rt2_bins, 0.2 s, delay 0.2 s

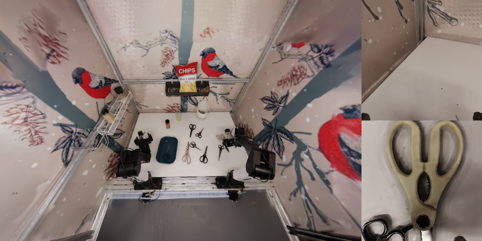R 307 -358 50, 38 10 -92, 20 -98 -2, 54. L 354 396 117, 88 43 -20, 43 -90 -3, 86. Camera -120 59 894, 64 0 -77, -1 -100 -1

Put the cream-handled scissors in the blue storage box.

0 133 128 121 127 129 124 95 128 128 128 128 128 128 0
